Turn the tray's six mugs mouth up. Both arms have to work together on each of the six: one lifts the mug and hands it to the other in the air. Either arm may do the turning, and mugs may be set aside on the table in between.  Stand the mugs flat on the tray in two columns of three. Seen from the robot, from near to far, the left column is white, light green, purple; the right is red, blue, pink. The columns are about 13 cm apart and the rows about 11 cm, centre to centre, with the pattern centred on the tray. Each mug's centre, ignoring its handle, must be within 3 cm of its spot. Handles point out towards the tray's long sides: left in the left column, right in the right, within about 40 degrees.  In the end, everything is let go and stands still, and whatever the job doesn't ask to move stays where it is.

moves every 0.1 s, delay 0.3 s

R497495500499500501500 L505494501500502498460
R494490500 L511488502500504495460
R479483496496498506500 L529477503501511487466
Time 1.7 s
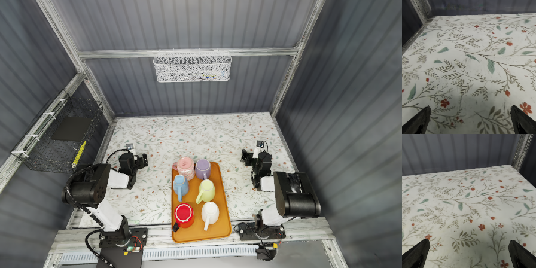C550 R573696384504535594599507493091 L409707389478549584598510519091

R464476494495497511500 L545465506503516479486
R447476485489495515500 L563457506504522470493
R439483475483496518500 L573455504503526465500
R438494460476497518500 L578455497500528462500
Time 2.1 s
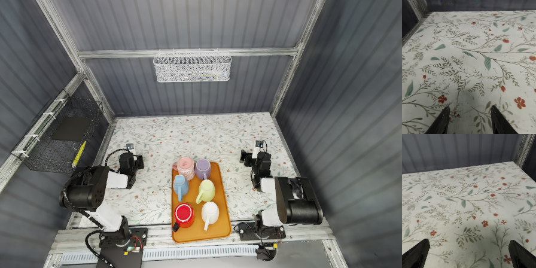C550 R569694382501538593599509495091 L412705388484552584599506515042

R442501450472498517500 L579454492498529460500
R451505440469500513500 L578449487496530460500
R457505434467501509500 L577444483495530460500
R465501428466501505500 L574438478494531460500
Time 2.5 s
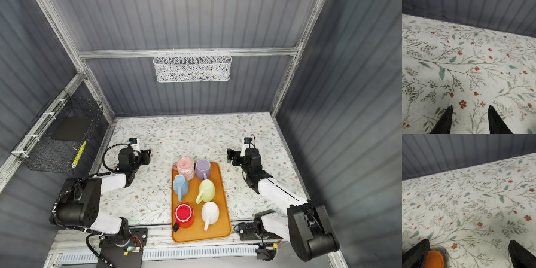C550 R547685375482546587596526506091 L430693389518549585597475494039

R472499424466502501500 L572434474493532461500
R480496420466503494500 L567431470491534463500
R485493418466503489500 L564428467490535464500
R492491418467504481500 L559426463488537467500
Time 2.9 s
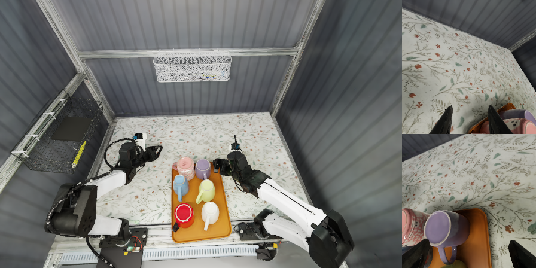C550 R528682355469566568592538506091 L451680385556539574576441473039

R497491419468506475500 L555425459488538469500
R502496425474507470500 L550425458488540472500
R507500432479508467500 L546429458487542476500
R515509452487508472500 L539439461487542482500
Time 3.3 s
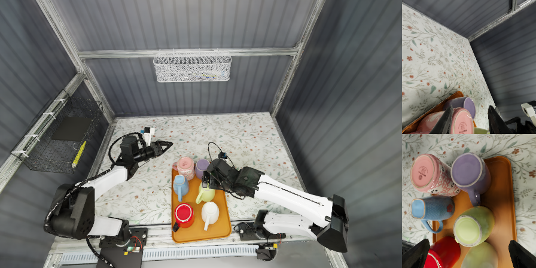C550 R515676329469586541595532502091 L468663378584521549542416465039

R519513470493508478500 L533446463488541486500
R521509486497507486500 L524458469492534491500
R518503494498505491500 L517468474495528495500
R514500497499503493500 L509477480499518498500
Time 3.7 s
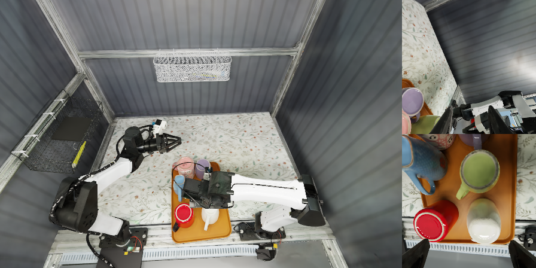C550 R508676309492597522600508499091 L482646369599503514507405469039

R513500497499502494500 L504483486502511499500
R512500497499501494500 L502488490503507499500
R512500497499501494500 L502489494503505499500
R510500498500500494500 L502490496503503499500
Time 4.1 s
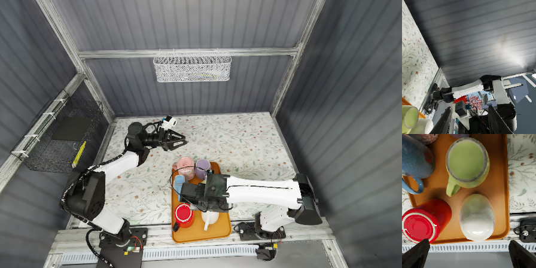C550 R510678308498598521600503494091 L488639364599497490495403477039

R507499498500500496500 L502491497503503499500
R504499499 L502493498503502499500
R501498501 L501496499
R499498501
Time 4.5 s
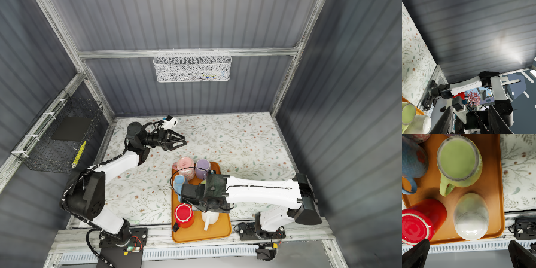C550 R513678307502598520600499493091 L488638362599497486494403477039

R499498501
R499499501
hold
hold
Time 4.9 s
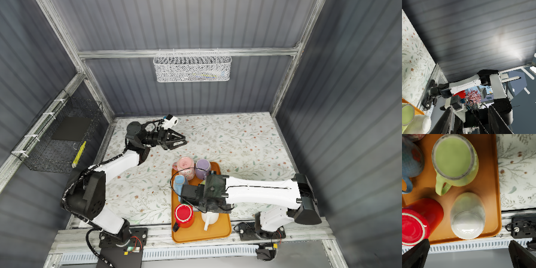C550 R513678307504598520600498493091 L488636362599496484492404475039

R499510501
R499520500
R499540500
R499556500
R497555501
R492547502501500503500
R489535502501500504500
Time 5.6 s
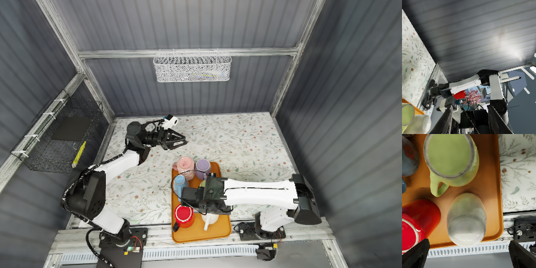C550 R514685307506598520600496493091 L488636362599496484492404475039

R492529502501500503500
R495520502
R498512502
R500508501
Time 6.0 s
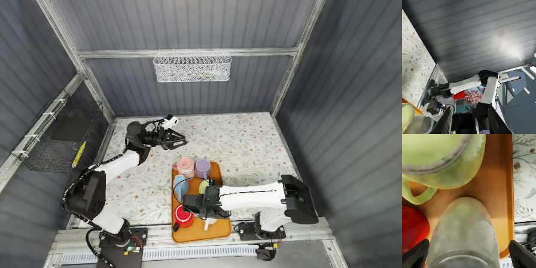C550 R514698306505598520600496493091 L488636362599496484492404475039

R502507501
R504507501500500499460
R504507501500500499460
R503506501500500499460
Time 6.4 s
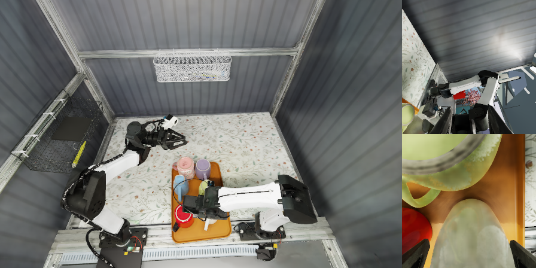C550 R512700307503598520600499493091 L488636362599496484492404475039

R502506500500500499460
R502506500500500499460
R502506501
R503506501
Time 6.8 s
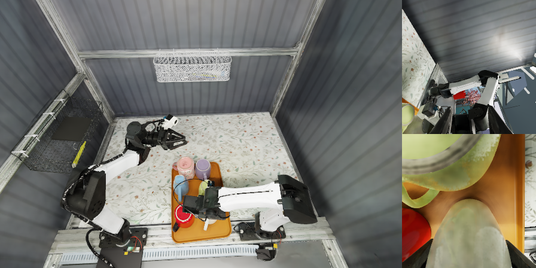C550 R512701307503598520600498493076 L488636362599496484492404475039

R503496499 L501500502496500501500
R503486497 L501500503493500503500
R503463494 L502500505485500505500
R504439491 L503501506480500507500
R501420490 L502502504480500507500
R506414489 L501503502481500507500
R512432491496500504490 L500504499487500505500
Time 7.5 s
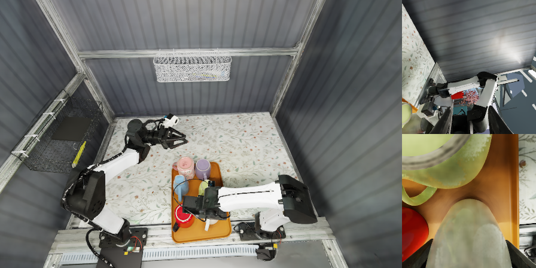C550 R513700306505598520600496493076 L489636363599497485494402479039

R515450493493500506490 L500502497492500503500
R507470498488497516490 L499500496496500501500
R494479503485494526490 L499497495
R478482512488490538490 L499497495
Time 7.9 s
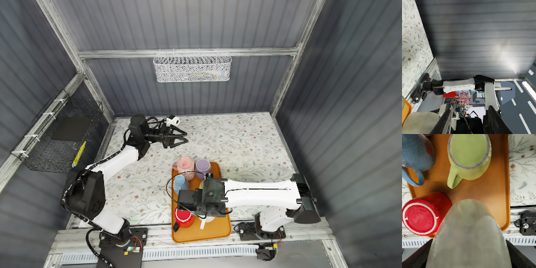C550 R510675303498598520600503494076 L489637366599500486500400498039

R467485516492486545490 L499497495
R456478525500484551490 L499497495
R450469533508485555490 L499497495
R451456544518486557490 L499498495
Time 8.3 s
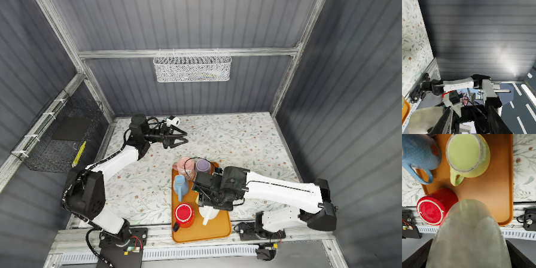C550 R513672307479598508597522490076 L489637366599501487501400500039

R454446551525488558490 L499500496
R466436558533491557490 L500502498
R475428561540493555490 L500504499
R491421560547496550490 L500504499
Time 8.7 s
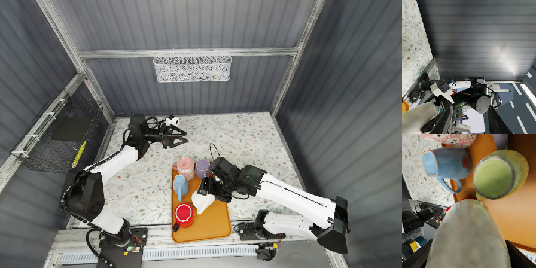C550 R509674318444582508582557492076 L489636365599500487500400499039

R502416555551497545490 L500504499
R512413544556497539490 L500502499
R519411533559497534490
R518415520560497526490
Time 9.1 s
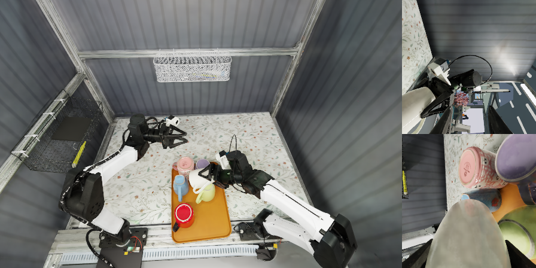C550 R508672337419552528555584502076 L489636365599500487500400500039

R516418510560497520490
R497424504553496515490
R481433503545496511490
R472441503536496508490
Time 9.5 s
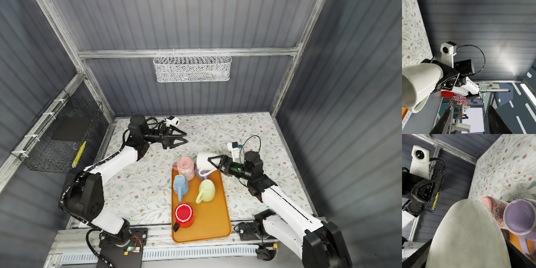C550 R516666351414519548535590527076 L489636365599500486500400500039

R471446502530498507490
R483444504527501508490
R493440505526502509490
R500439504525502510490
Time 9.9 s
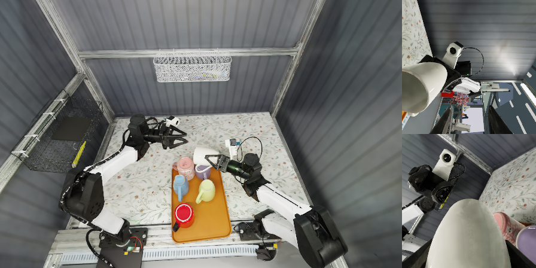C550 R511663353411505546529584546075 L489636365599500486500400500039

R500441502524501509490
R500443500523500509490
R499444500522500509490
R500448499520500508490
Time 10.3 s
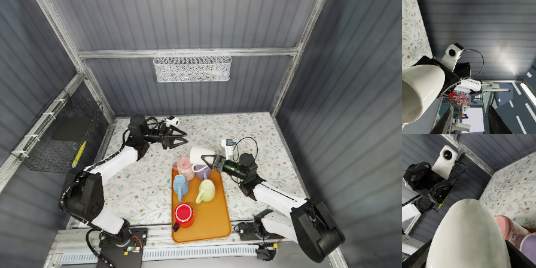C550 R508663354412504547530582549075 L489636365599500486500400500039

R501459497517500507490
R501473496512499505490
R501484496508499504490
R500491498504499502490
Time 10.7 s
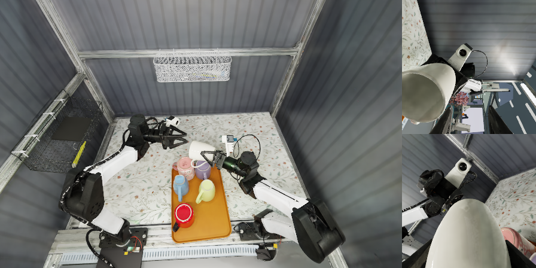C550 R507655355412496547527577558075 L489636365599500486500400500039

R500495498
hold
hold
hold
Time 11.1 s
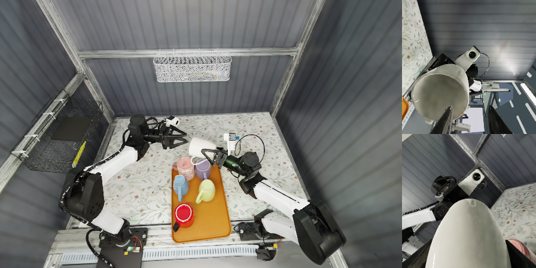C550 R508650355412488547524573564075 L489636365599500486500400500039

hold
hold
hold
hold
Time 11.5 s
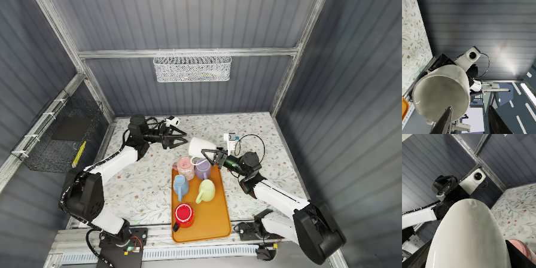C550 R507649354412488546524573565075 L489636365599500486500400500039

R500502501
R500503501
R500503501
R499503501 L509502498501501500500
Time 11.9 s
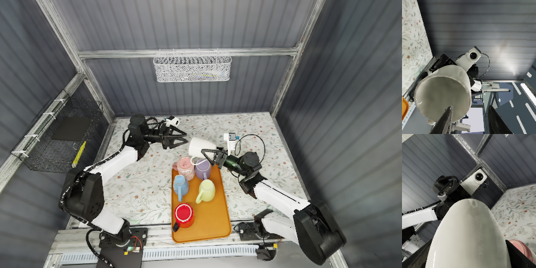C550 R507649354412488546523572565075 L489636365599500486500400500039

R499502500 L517504495501502500500
R499502500 L526504493
R500503501 L529503496
R500502501 L526502500
L521500503501497500500
L513498507501496500489
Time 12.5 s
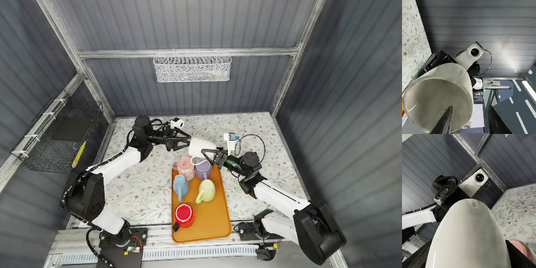C550 R507649354412488546523572565075 L495637361598500482500400500039

L507496509501496500488
L503495509502496500479
L503495508501497500485
L503495506501498500488
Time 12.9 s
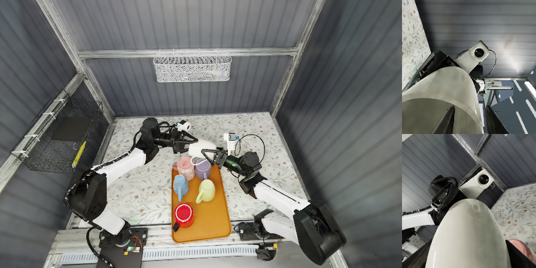C550 R507649354412488546524573565075 L501639359598501481501400500034

L503496506501498500495
L503497505500498500488
L502499503497499501490
R500502500 L502501503496499501491
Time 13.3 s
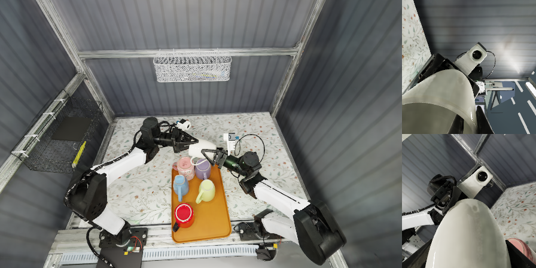C550 R507650354412489546523573564075 L501638360598501483501400498012

R500504500 L501503503495499502491
R500504500 L501504502495499502492
R500504500 L501504502495499502492
R499504499 L501504502495498501492
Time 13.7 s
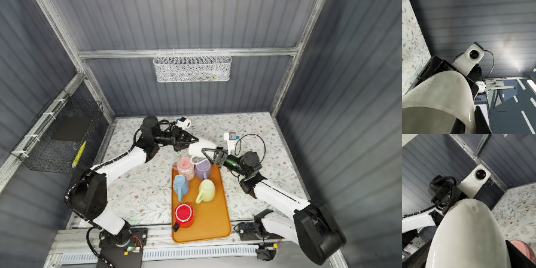C550 R507648354412487546522575563075 L501636360598500482499400494010

R499504499 L501504502495499501492
R499504500 L501504502495499501492
R499504500 L501504502495499501492
R499504499 L501504502496499501492
R499504499502500498516 L500503502496499501492
R499504499502500498516 L500503501496498501492
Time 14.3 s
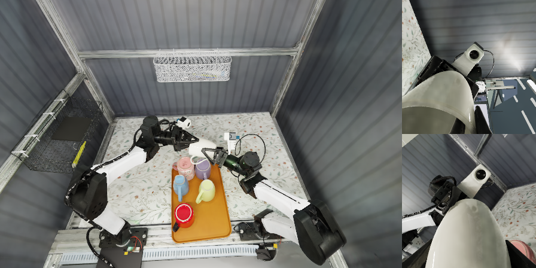C550 R508648354412487546522575563075 L502636360598501482499400494009

R499504499502500498515 L500503501496499501492
R500502499495499502500 L498496496507501498494
R500498498494498505500 L497493494511503497494
R500498498493498505500 L497493493512503497494
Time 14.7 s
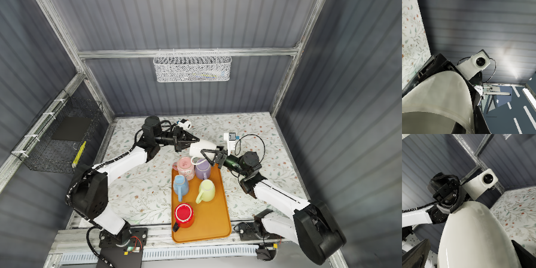C550 R508649355412488546526570567089 L502638362599502485502400504007

R509498495493499505500 L497494494512503497494
R518498493494499505500 L497493494511503497494
R539501484495499503500 L497493496509502497494
R555505478495499502500 L498493499506500498494
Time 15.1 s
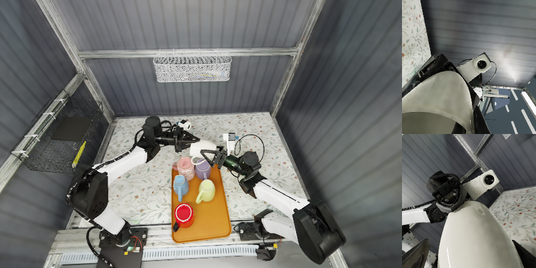C550 R507650355412489547527568568090 L503639363599502486503400508008

R559516477490498497500 L498493500504500498494
R552530481483496492500 L498492500503499498494
R536539486475494490500 L498492500
R525541487471492490500 L499494500
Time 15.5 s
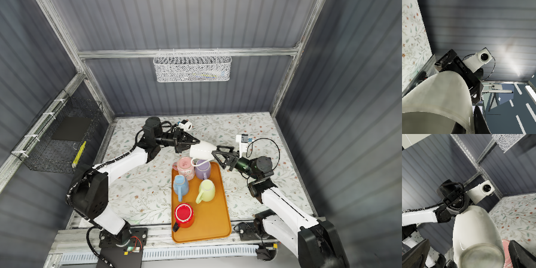C550 R518646352414483548527566570090 L503640361599502483502400502008

R512533485473491492500 L499495500
R505522483478492493500 L499496500
R494519479483491489500 L499497500
R485519478487490486500
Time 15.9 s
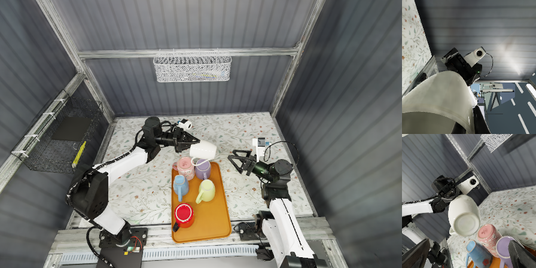C550 R535649348415493552537564568090 L503639361599501483501400499008

R474524473493487478500
R467532469496485471500
R470540467499483466500
R477544467502484462500
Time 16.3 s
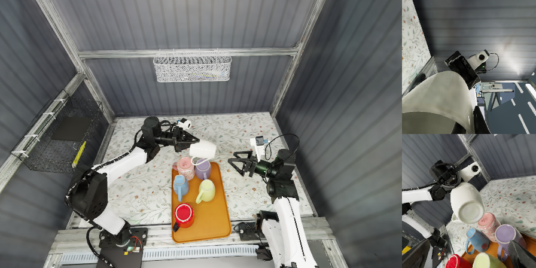C550 R534647343411509544540559570090 L502637361599501484501400499008

R485548467504483461500
R490548465505482459500
R498548465505481458500
R503548465505480458500
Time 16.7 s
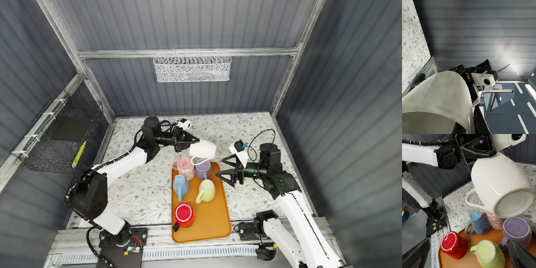C550 R523650334408528527537540584090 L502637361599501484501400499008

R511550466503480456500
R516551466502481454500
R519551469501482452500
R522551472502484451500
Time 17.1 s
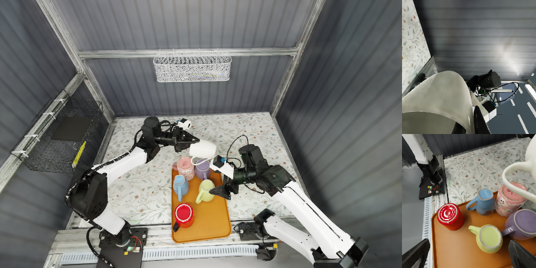C550 R516658324418556511522514596090 L502637361599501484501400499008

R517550478502489454500
R511549482504493458500
R496545488503499469500
R483542492503504477500
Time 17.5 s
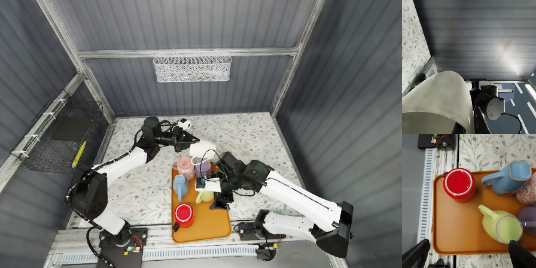C550 R514671314449586496495501600090 L502637361599501484501400499008

R481533498501508485500
R483524500501509491500
R495512502500510494500
R504506501499509494500
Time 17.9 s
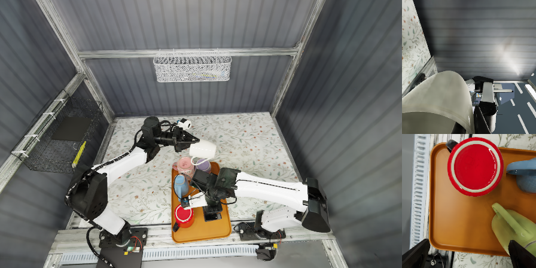C550 R507685308475597497481499598090 L502637361599501484501400499008

R511504500498508493500
R513504499498507492500
R515505498497507491500
R516505498497507491500
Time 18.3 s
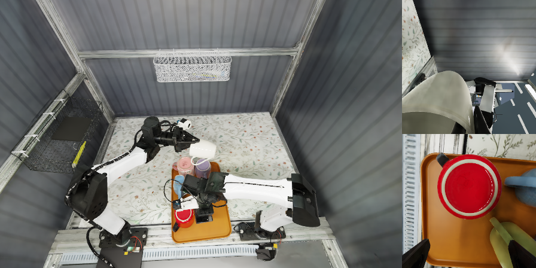C550 R501688309474597499484496599090 L502637361599501484501400499008

R516505497497505491500
R515505497498504492500
R512504498498502494500
R508502498499501497500
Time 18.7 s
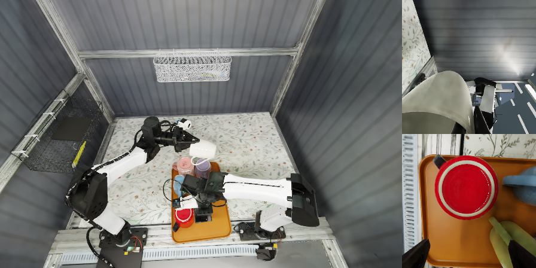C550 R501688309475597500487497599090 L502637361599501484501400499008

R504501499
hold
hold
hold
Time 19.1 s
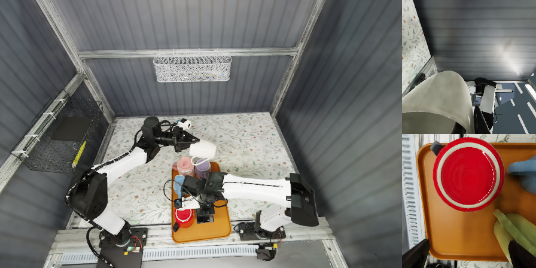C550 R504689308481598499490499600090 L502637361599501484501400499008

hold
R491504499
R481508498
R471514497
R462517497
R462515498
R464513499501501503500
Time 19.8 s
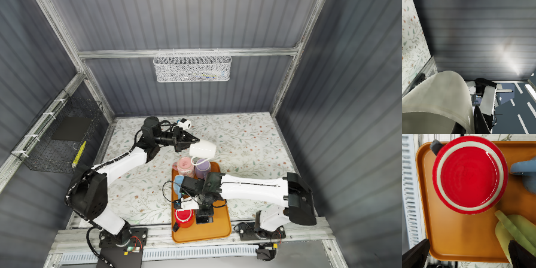C550 R503690308482598499490499599090 L502637361599501484501400499008

R468510500501501503500
R471509500501501503500
R476508499501501503500
R479507499501501503500
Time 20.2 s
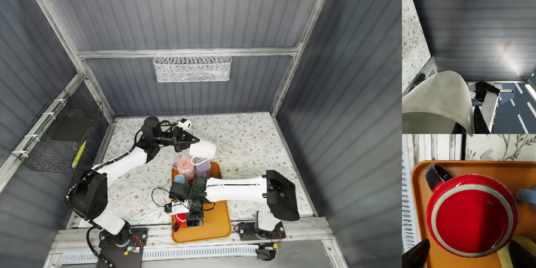C550 R494696307484599498489500599090 L502637361599501484501400499008

R485504499
R489502500
R492500500
R493500500
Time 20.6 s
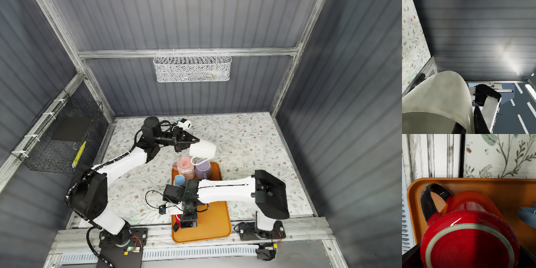C550 R487700306483598498489500599090 L502637361599501484501400499008

R494500500501500501460
R494500500501500501460
R495500500500500501460
R496500500500500501460
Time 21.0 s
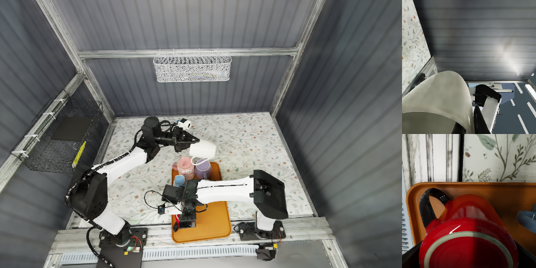C550 R486700306482598499490499599087 L502637361599501484501400499008

R497500500500500501460
R497500500
R497500500
R500492498
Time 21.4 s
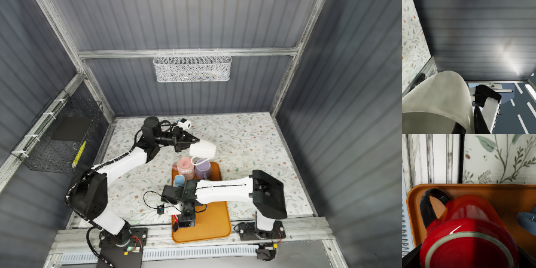C550 R486700306482598499490499599084 L502638361599501484501400499008

R502483497
R509463493
R516444491
R525425488
R532412486
R533408492498505506490
R533412500495510509490
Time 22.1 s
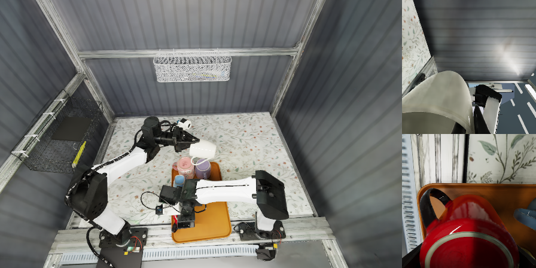C550 R486693304482598499490499599084 L502638361599501484501400499008

R531417513492518516490
R526418521489523522490
R523418528488526529490
R519416528489525533490
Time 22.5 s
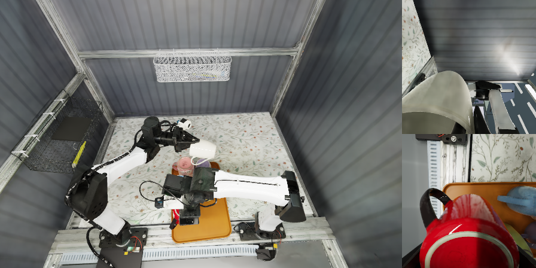C550 R490666303472596500494498600084 L502638361599501484501400499008

R518416528490524537490
R517415529492523539490
R517416533494524542490
R516414537497524544490
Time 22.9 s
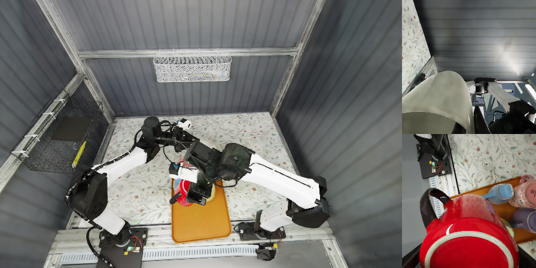C550 R496647313453588504520507598084 L502638361599501484501400499008

R516417545500524544490
R515421552503523543490
R517432561505522540490
R518443566506521537490
